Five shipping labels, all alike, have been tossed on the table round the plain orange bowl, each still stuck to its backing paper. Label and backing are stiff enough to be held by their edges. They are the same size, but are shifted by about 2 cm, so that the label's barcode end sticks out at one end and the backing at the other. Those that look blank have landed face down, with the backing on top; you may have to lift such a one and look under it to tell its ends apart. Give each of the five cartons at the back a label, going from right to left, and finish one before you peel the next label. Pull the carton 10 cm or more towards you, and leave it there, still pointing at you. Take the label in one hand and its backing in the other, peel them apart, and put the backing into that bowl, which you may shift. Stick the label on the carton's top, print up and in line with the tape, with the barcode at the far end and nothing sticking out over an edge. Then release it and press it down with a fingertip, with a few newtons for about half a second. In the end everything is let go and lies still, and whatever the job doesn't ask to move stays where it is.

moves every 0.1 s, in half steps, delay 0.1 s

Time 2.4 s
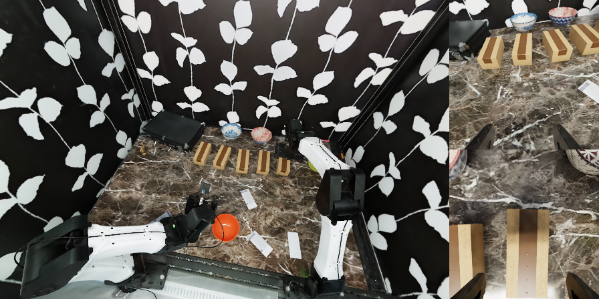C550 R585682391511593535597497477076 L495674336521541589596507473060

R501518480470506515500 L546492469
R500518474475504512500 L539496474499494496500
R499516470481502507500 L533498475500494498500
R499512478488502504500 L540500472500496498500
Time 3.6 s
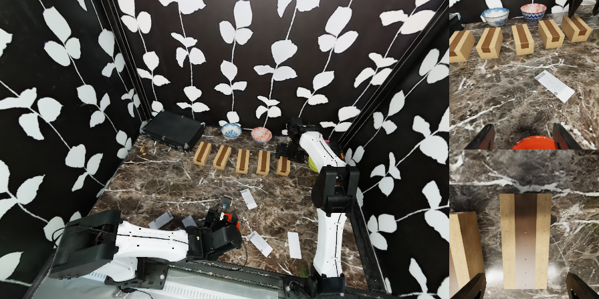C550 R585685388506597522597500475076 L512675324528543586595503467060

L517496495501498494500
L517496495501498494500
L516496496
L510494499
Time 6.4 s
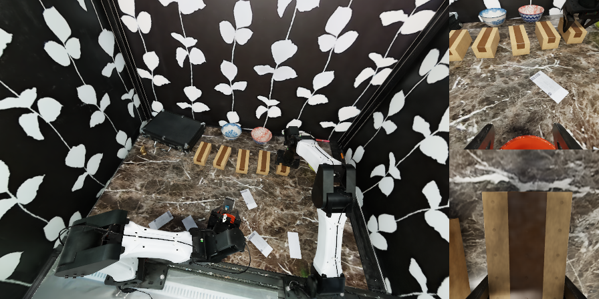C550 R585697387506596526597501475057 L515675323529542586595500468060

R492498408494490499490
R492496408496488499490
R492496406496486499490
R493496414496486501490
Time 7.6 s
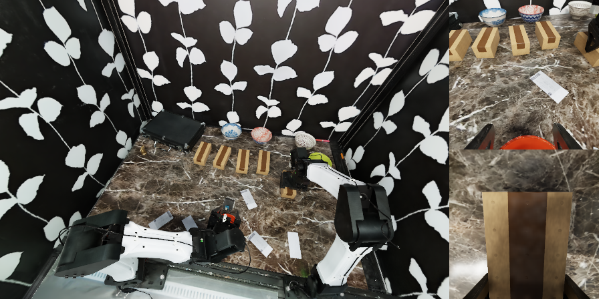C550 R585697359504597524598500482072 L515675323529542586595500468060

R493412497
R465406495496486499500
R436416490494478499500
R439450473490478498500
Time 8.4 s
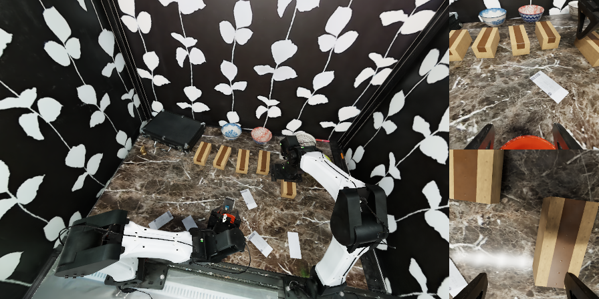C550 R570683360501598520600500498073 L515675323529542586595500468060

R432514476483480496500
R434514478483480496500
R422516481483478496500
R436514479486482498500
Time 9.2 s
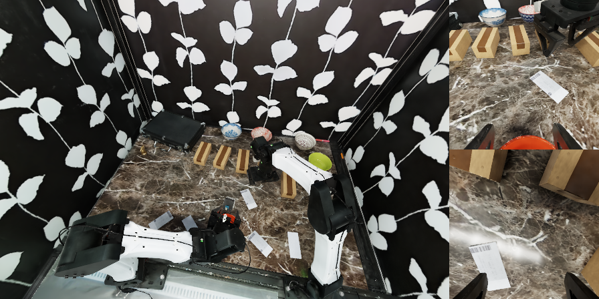C550 R546689360500600509598498520073 L515675323529542586595500468060

R448526476484480498500
R464526475483480496500
R467528481483480496500
R472528478485480496500
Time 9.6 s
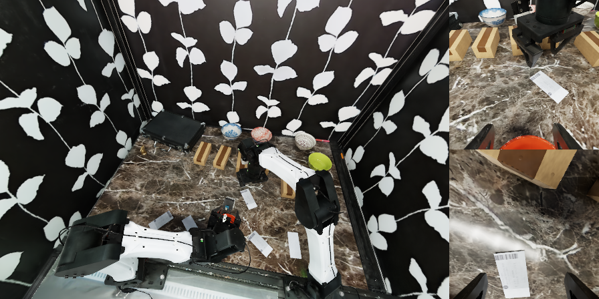C550 R539693359499600505596500526073 L515675323529542586595500468060

R476518475488482498500
R485516478490486498500
R493516481491490497500
R498518484493492497500
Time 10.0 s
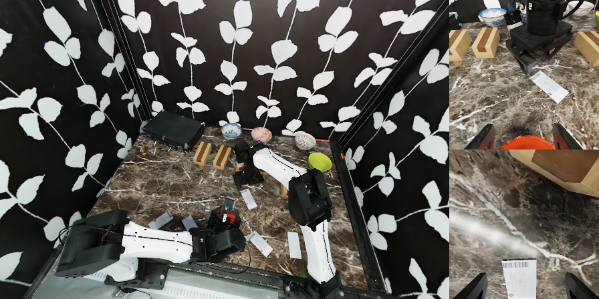C550 R535696358500600501595500532073 L515675323529542586595500468060

R500520484494494499500
R500520484494494499500
R501524482494494499500
R501528480493494497500
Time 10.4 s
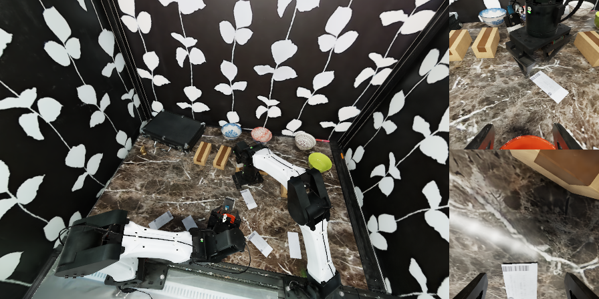C550 R535698358499600501595500532073 L515675323529542586595500468060

R503526479491494497500
R501520482493494497500
R501516480493494497500
R503514479493494497500
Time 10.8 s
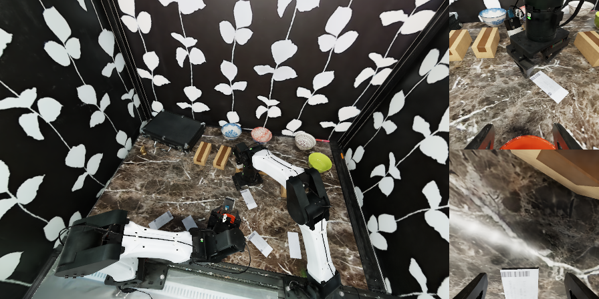C550 R535699358499600501595500532073 L515675323529542586595500468060

R503512479491494497500
R503512477491494497500
R501510482493494497500
R502508484495496497500
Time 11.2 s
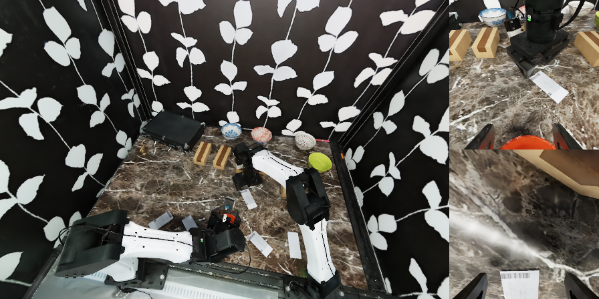C550 R535701357500600500594500534073 L515675323529542586595500468060

R500504490
R501500494
hold
hold
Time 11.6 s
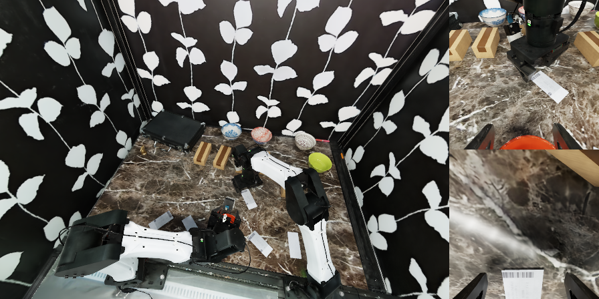C550 R535701356500600499594500535073 L515675323529542586595500468060

hold
hold
hold
R502510502500498500488
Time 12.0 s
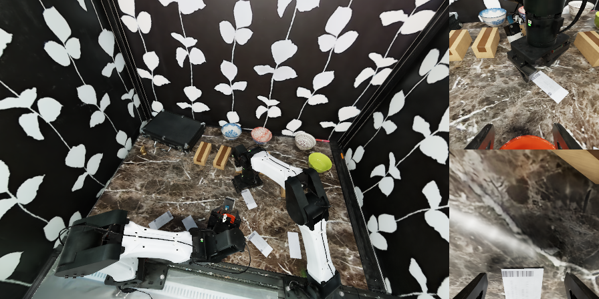C550 R535701356501600498594500535073 L515675323529542586595500468060

R502522502500498500488
R500526502500498502493
R499524506
R498516510
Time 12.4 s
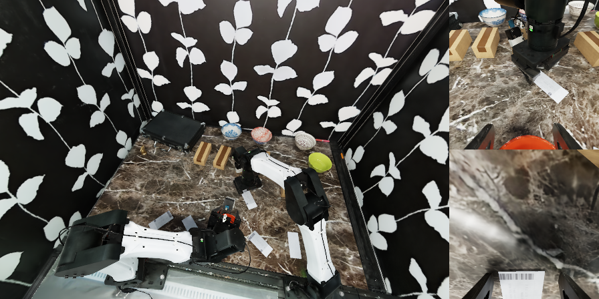C550 R536703355501600497593500536061 L515675323529542586595500468060

R499516506
R499516506502500502467
R499514506502500502467
R501512506502500500483
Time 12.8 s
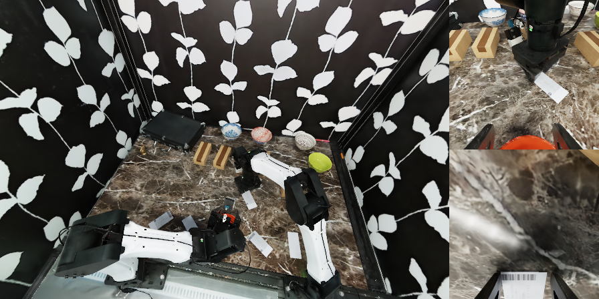C550 R535703355500600497593501536040 L515675323529542586595500468060

R501508506500500500489
R501490504500500500489
R501470504500500500489
R497452507502510500490
R497436507502518502490
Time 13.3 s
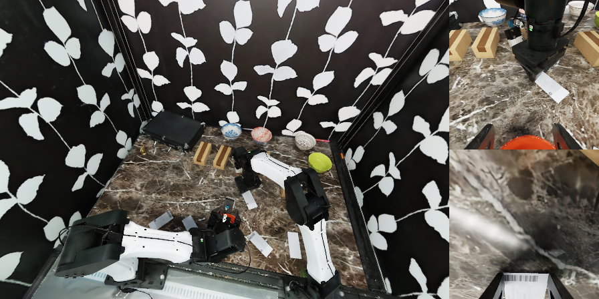C550 R535702354501600496593501536040 L515675323529542586595500468060

R490416503504532501490
R485400496504542501490
R476392487504550501490
R469396480504548501490
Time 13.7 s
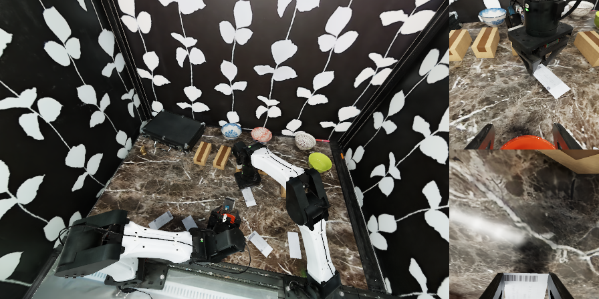C550 R533693355501600496598500522040 L515675323529542586595500468060

R474412478504542501490
R478424477504540501490
R483430480504538501490
R484430486507536503490
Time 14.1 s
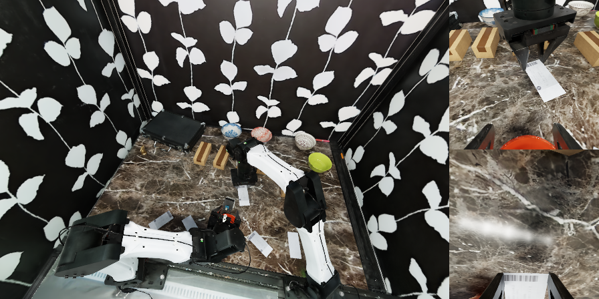C550 R529687351502600495600498505040 L515675323529542586595500468060

R485436492509530505490
R487442494509530505490
R487444494509530505490
R483440496511532504490
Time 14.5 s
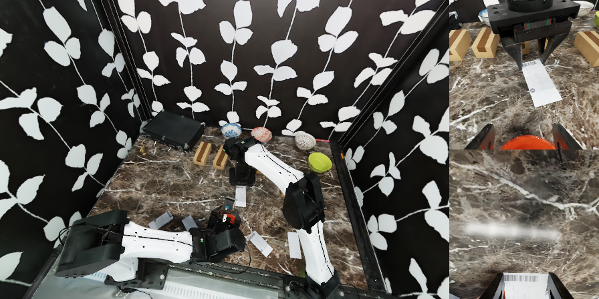C550 R528685350503600494600497492040 L515675323529542586595500468060

R483440496511530504490
R486442498511538504490
R491446497509546505490
R496452501509538505490
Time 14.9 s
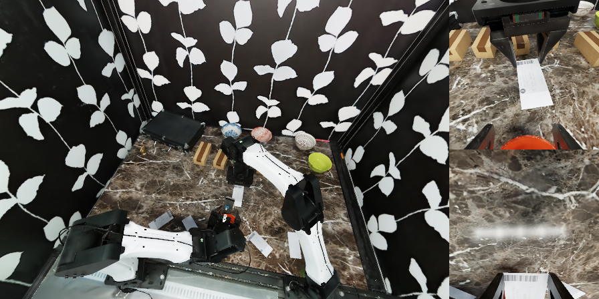C550 R525682349502600495597497478040 L515675323529542586595500468060

R496456503509526505490
R496456503509514505490
R494456503509510505490
R494456503509506505490
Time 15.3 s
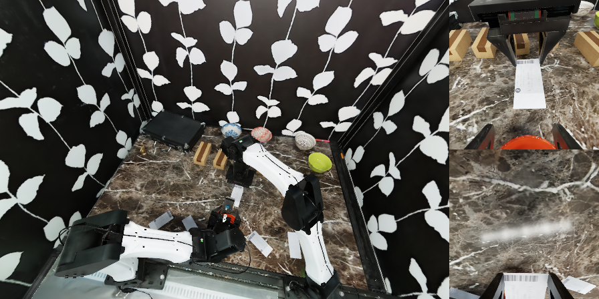C550 R526682348502600495595496469040 L515675323529542586595500468060

R495458505509506505490
R496464503509504505490
R500472500507502503490
R502482500
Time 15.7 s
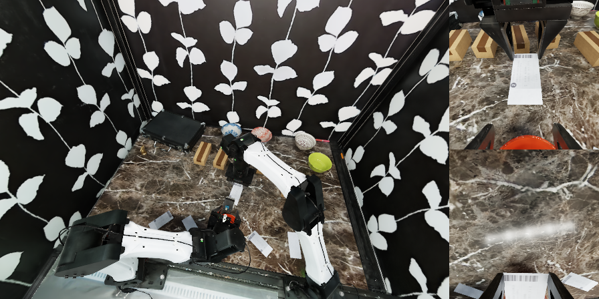C550 R525677349500600498594499467040 L515675323529542586595500468060

R502496502
R500504502
R501506504
R501506504
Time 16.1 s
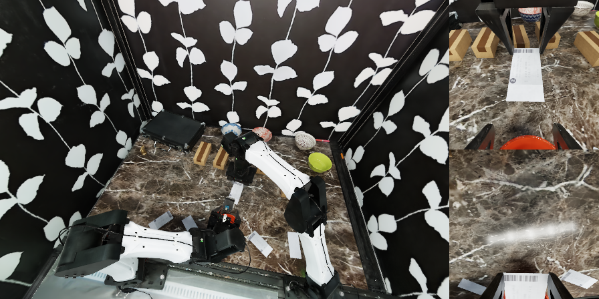C550 R525675349500600499594500467040 L515675323529542586595500468060

R500506502
R500506502
R500506502
R500506502
R500506502
R500506502
R500506502 L507496517500502500500
R498506502 L513494534
R498506502 L522492551502504500500
R500506500 L530488562502506500500
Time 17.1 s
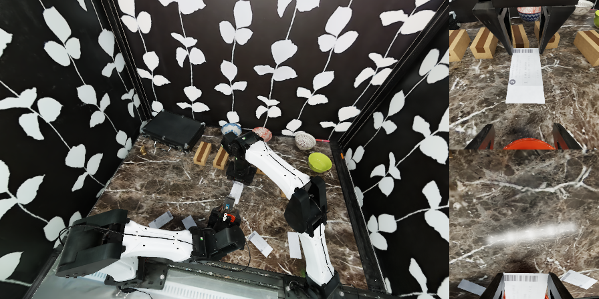C550 R525675349500600499594500467040 L515676326528543586595502468060

R500506500 L533484546501506496500
R500506500 L532476527503506493500
R500506500 L526476512503506491500
R500504500 L519480507503504493500
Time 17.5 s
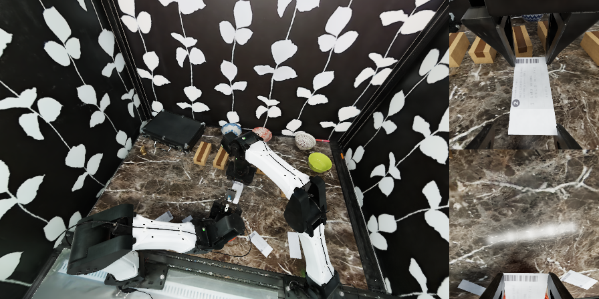C550 R525676349500600499594500467040 L516677332529544585594503467060

L517482506503502493468
L515482506503502495468
L511484504503500495483
L506484501503500495489
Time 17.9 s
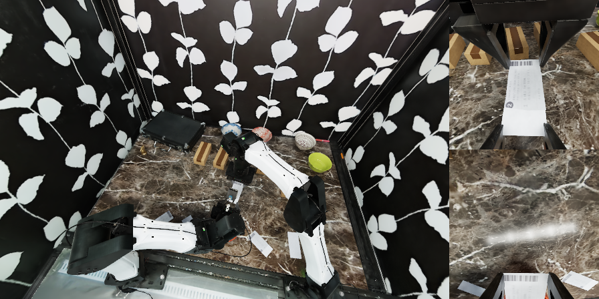C550 R525676349500600499594500467040 L518676332531544584594502465040

R500498498 L506490497509500493489
R500496498 L504494497517498489489
R500490498 L501508492526498486490
R497484496 L498520486532498485490
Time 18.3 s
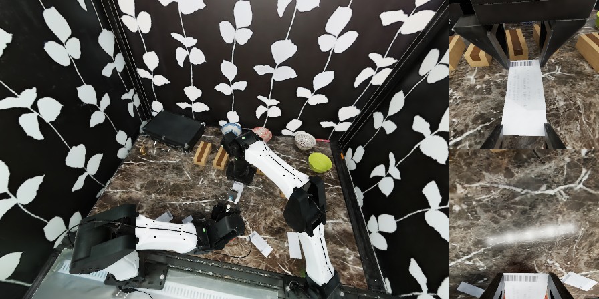C550 R525676349501600500594499466040 L518676332531540586594502465040

R524488513 L486514462517500491490
R549492529500496502490 L475500439500502498490
R552498524 L472478446493498497490
R569502528498496502490 L459478443486496500490
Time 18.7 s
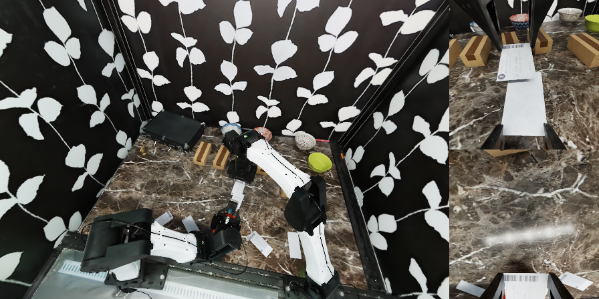C550 R528675351501600500595499468040 L519679325536533587592502461040

R574504523498492502490 L447496441481494511490
R581502524500490502490 L443502430476494516490
R562488523505492505490 L449502445480494515490
R562480525507490507490 L447512457480492517490
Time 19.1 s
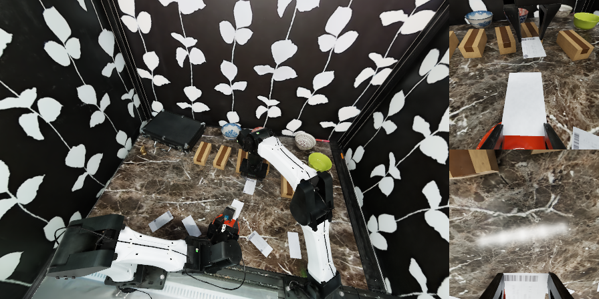C550 R542680356503600495595496468040 L517674313539542582591497458040

R564478525509488507490 L444526466479492521490
R575482525507488507490 L447528459477496520490
R562484519507492507490 L456522466480498515490
R564486521507492507490 L464520477478498513490
